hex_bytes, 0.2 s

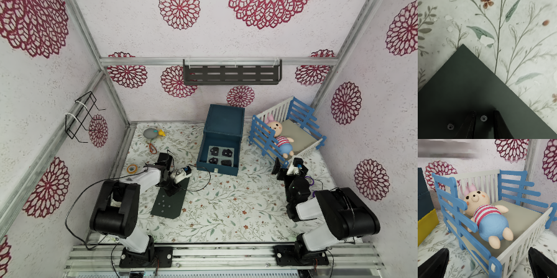R 368 739 478, 14 4 99, 99 1 -14, 94. L -156 864 402, 26 95 17, 55 -1 -83, 20. Camera 882, 0 77 64, 100 0 0

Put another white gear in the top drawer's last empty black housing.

8008008008008008000008008008008087F7806CF5
